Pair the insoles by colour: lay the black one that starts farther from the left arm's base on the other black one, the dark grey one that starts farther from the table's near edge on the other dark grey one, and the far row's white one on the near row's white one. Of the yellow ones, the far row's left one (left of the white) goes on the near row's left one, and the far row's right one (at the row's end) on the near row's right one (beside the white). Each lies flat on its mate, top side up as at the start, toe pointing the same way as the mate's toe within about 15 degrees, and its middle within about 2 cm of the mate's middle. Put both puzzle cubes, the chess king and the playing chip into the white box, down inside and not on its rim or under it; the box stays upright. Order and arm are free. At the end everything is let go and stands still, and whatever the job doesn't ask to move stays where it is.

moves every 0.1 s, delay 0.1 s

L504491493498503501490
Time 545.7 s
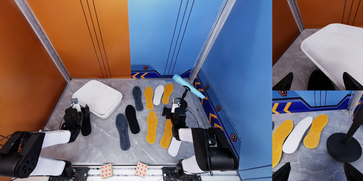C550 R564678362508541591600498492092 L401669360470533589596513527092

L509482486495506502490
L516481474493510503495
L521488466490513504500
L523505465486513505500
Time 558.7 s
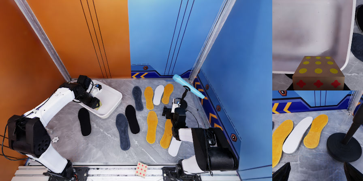C550 R564678362508541591600498492092 L430663363513596525589500455055

L491500537502490499490
L489501547502489499490
L490501536502491500490
L491509531501491500490
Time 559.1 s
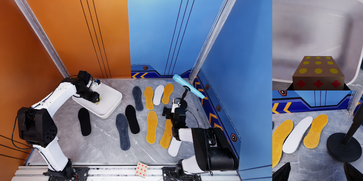C550 R564678362508541591600498492092 L427664374512596527593499462055

L492515530501491500490
L490521538502490499490
L491529535503492500490
L493529528503494500490
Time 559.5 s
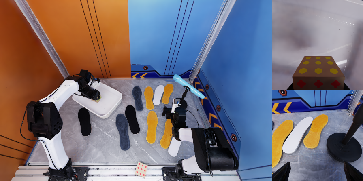C550 R564678362508541591600498492092 L424671381510596525595498469055

L497524521504496500490
L499522515504497500490
L500522511503498500490
L499521509502498500490
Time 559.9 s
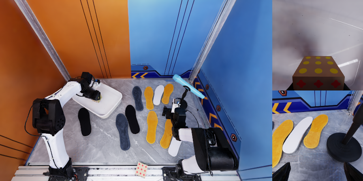C550 R564678362508541591600498492092 L424678384510596527596499470055

L499516509502498500490
L499514508
L499513508
L500515507
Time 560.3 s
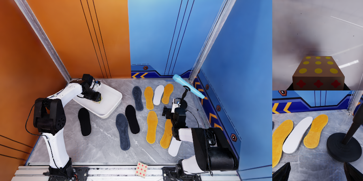C550 R564678362508541591600498492092 L424681384510596528596499470055

L500514506
L500514505
L500513506
L500511506
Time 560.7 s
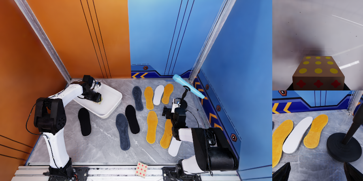C550 R564678362508541591600498492092 L424683385510596528596499470055

L500510505
L499508505
L499507504
L500506505
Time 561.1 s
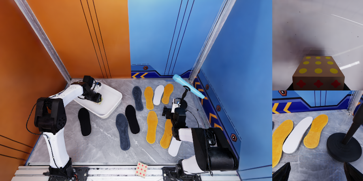C550 R564678362508541591600498492092 L424684385510595528596499470055

L500507504
L500506504
L500503503
L500501502
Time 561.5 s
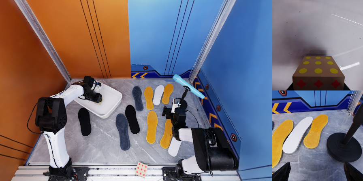C550 R564678362508541591600498492092 L424686386510595528596498472055

hold
hold
hold
hold
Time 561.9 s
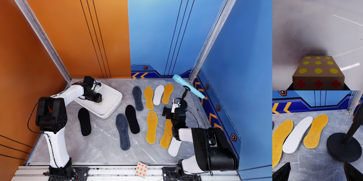C550 R564678362508541591600498492092 L424686386510595528596499472055

L500499500500500500520
L500499500500500500520
L500499500500500500518
hold
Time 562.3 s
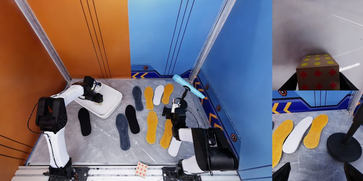C550 R564678362508541591600498492092 L423686386510595529596499472073

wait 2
L500490500
L500481500
L500465500
L500453498
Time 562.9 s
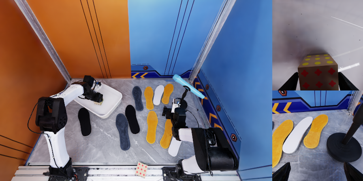C550 R564678362508541591600498492092 L424683387510595529596499472073

L507444485
L513440472
L520452458498503500500
L526462455499506500500
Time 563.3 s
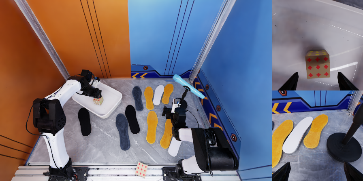C550 R564678362508541591600498492092 L425669384509595529596499473073

L529476452499508500500
L519490463498506501500
L517497464498507501500
L519498464499509500500
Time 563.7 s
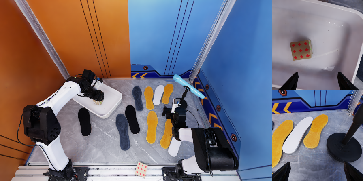C550 R564678362508541591600498492092 L434664373512595528594499465073

L523497459500512500500
L520491471502511499500
L521490473504513499500
L522493471503515499500
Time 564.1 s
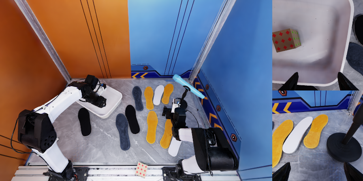C550 R564678362508541591600498492092 L440665363513596525590499456073

L526497462502518499500
L522495471502514498500
L523494471502515497500
L524495470502517497500
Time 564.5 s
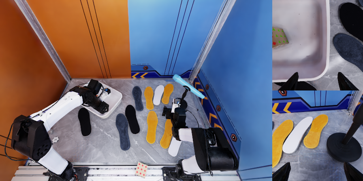C550 R564678362508541591600498492092 L447665354516596523583500445073

L525497465502518498500
L529497461502521498500
L529497460502521497500
L525497465501519497500
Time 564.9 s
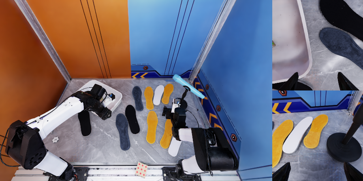C550 R564678362508541591600498492092 L454666343519596520572500431073

L525497464501520497500
L526498463501521497500
L523499464501519497500
L524498462500520497500
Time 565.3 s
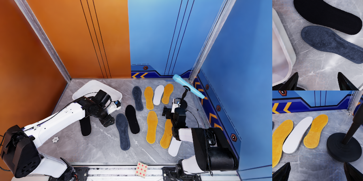C550 R564678362508541591600498492092 L462667333523596516558500419073

L525498462500521497500
L523498465500519497500
L523499463500520497500
L523499461500520497500
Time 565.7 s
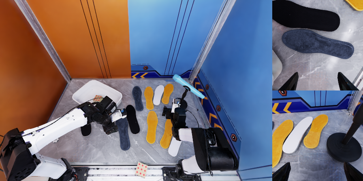C550 R564678362508541591600498492092 L470668324526596512543500410073

L522499463500519497500
L523499462500519497500
L523499462500519497500
L521499463500518497500
